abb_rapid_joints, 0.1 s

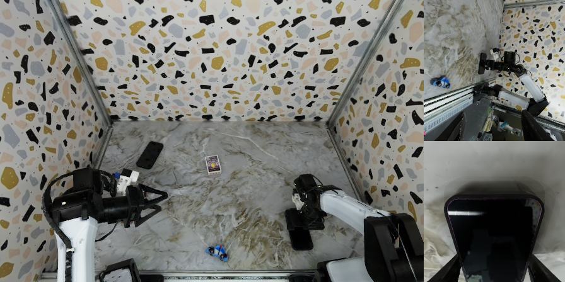R joints 9 81 37 -48 0 8, 191 -277 20, -1 -1 -100, 1 -100 1, 74. L joints 17 52 61 -86 65 -15, 154 196 291, 34 -85 -40, 15 -37 92, 59. Camera -138 62 889, 65 -1 -76, 0 -100 1
T_ROB_R: MoveAbsJ [9.2,81.2,37.4,-47.8,0.4,8.2], vmax, fine, tool0;
T_ROB_R: g_MoveTo 73.8;
T_ROB_L: MoveAbsJ [16.8,52.2,60.5,-86.3,65.0,-14.6], vmax, fine, tool0;
T_ROB_L: g_MoveTo 58.9;

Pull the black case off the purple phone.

T_ROB_R: MoveAbsJ [9.2,79.7,39.1,-50.8,0.4,8.2], vmax, fine, tool0;
T_ROB_R: g_MoveTo 55.2;
T_ROB_L: g_MoveTo 60.0;
